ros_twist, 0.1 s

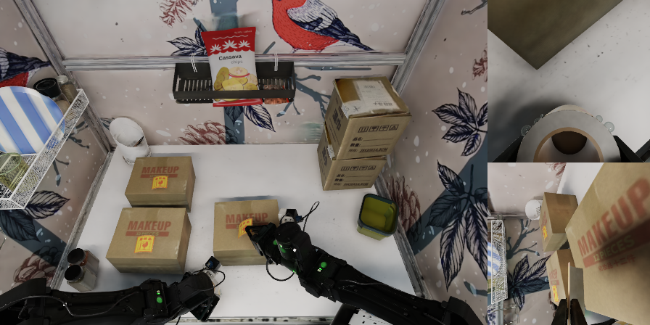R 244 -65 194, 68 62 -40, -23 -33 -91, 1. L 134 67 43, 41 -36 -84, -65 -76 0, 67. Camera -116 -43 909, 65 -2 -76, -4 -100 -1

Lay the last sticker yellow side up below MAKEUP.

right_twist: {linear: {x: 0.000, y: 0.000, z: 0.000}, angular: {x: 0.00, y: 0.00, z: 0.00}}
right_gripper: {position: 0.000}
left_twist: {linear: {x: 0.002, y: 0.000, z: -0.003}, angular: {x: 0.00, y: 0.00, z: 0.00}}
left_gripper: {position: 0.055}
